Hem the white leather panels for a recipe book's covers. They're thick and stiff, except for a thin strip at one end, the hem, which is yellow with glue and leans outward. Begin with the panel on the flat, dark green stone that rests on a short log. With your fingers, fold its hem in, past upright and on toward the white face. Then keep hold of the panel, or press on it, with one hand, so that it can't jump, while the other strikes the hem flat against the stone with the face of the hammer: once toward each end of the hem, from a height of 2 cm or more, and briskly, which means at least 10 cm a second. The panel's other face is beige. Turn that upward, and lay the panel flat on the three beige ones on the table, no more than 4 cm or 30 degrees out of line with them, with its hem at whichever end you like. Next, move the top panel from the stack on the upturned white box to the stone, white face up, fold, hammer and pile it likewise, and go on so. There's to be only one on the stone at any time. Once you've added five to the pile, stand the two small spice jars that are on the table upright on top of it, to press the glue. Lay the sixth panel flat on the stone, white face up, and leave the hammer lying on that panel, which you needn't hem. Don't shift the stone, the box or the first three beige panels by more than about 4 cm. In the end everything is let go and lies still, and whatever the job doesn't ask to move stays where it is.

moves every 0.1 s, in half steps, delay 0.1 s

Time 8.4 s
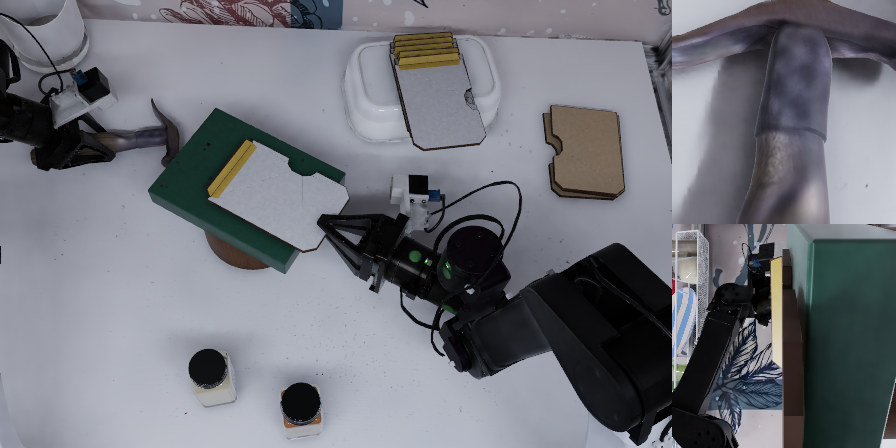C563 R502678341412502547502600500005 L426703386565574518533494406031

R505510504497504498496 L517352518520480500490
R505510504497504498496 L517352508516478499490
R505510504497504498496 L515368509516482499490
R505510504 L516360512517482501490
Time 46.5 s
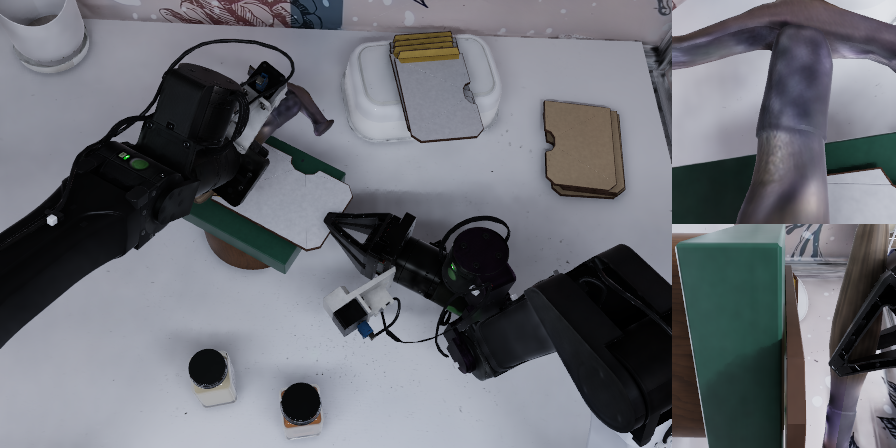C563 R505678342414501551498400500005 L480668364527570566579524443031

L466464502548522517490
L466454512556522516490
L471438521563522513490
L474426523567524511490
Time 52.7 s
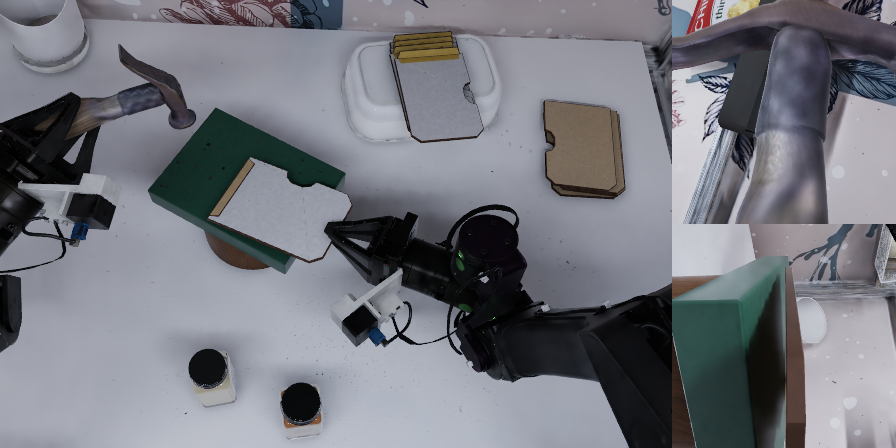C563 R505674337410511543493401510005 L442641356556480581531595501031

R616430572501548521496 L522526537434474474490
R624428581501554521496 L515520539436468475490
R607430580507554518496 L504518528452474481490
R614430585508558516496 L506516522453474482490
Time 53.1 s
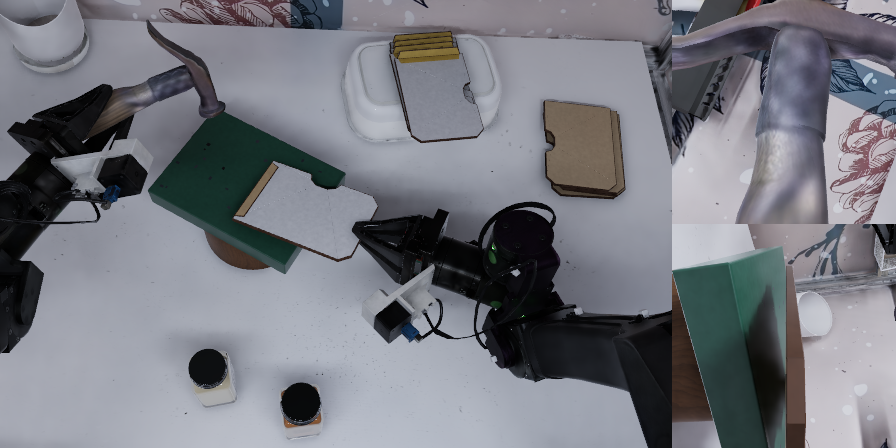C563 R514673337410511543497402519005 L448643361549498587541589479031

R621430591508562516496 L510512520452474481490
R616432589509562515496 L509496515464480485490
R599434584514558511496 L508482503481486488490
R606432585514560511496 L508484503477484487490
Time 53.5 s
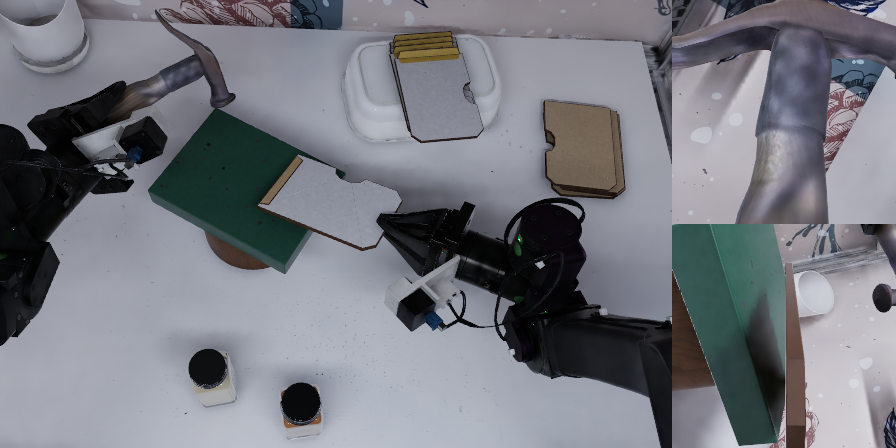C563 R520672339412511546500403525005 L450647364540514591549580466031

R602434584514560511496 L510482503481488488490
R621432591511566511496 L521474509475486483490
R610432587515562509496 L516472505483490487490
R600434583518560509496 L512478501489492489490
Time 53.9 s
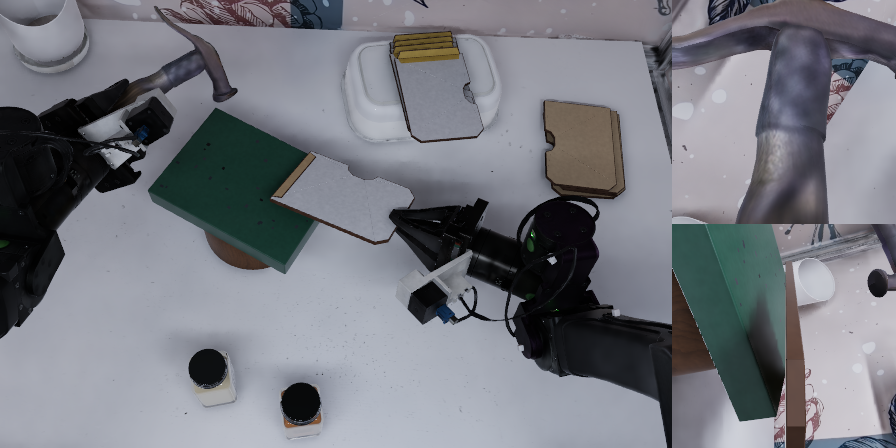C563 R525671340414512549503405530005 L451647366534523591555574461031

R606428582518560509496 L515488504480488487490
R600426580519558507496 L515490504483490489490
R621422586517562508496 L527482511474488485490
R606420579522558507496 L519482507481490488490
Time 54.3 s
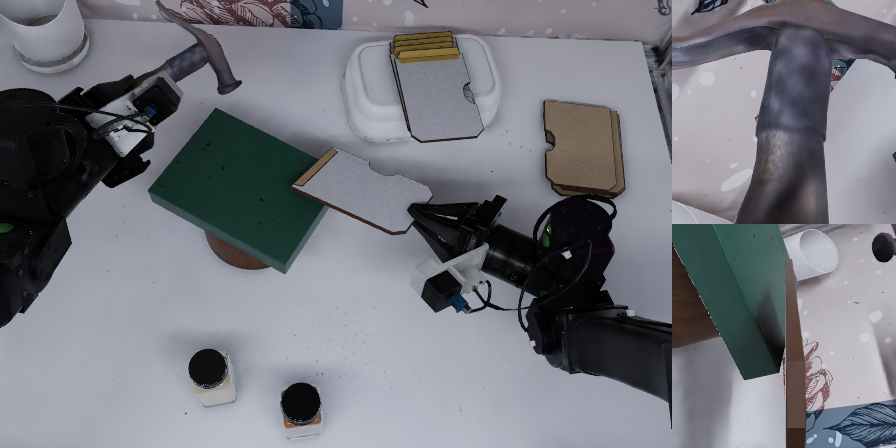C563 R530672343417515553506407536005 L452647367531530590560568457031

R594418575526554505496 L515486504487492490490
R597414577529554505496 L513492503481490488490
R594412575530552503496 L514492501485492491490
R589410574533552503496 L516484502491496493490
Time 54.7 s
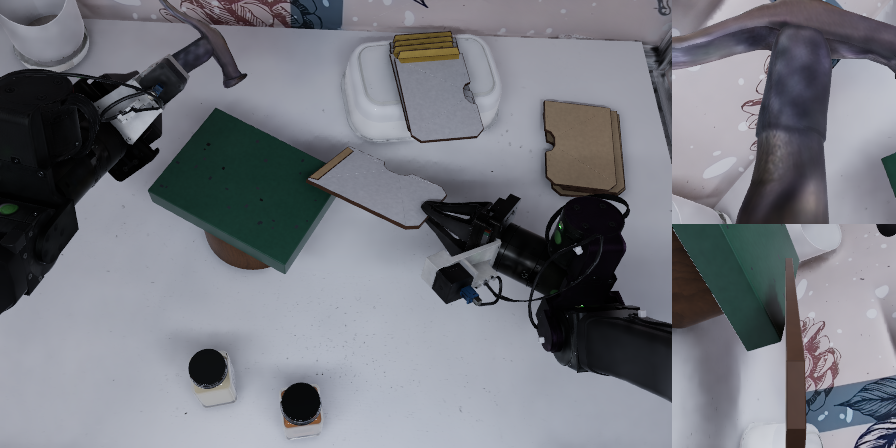C563 R534673344419517557510409541005 L454648368527538589564562454031

R594406575534552501496 L517482501489494489490
R588404573536550500496 L516482502490496490490
R588404573537548501496 L516478502495496491490
R591398573538550499496 L518478503492494491490
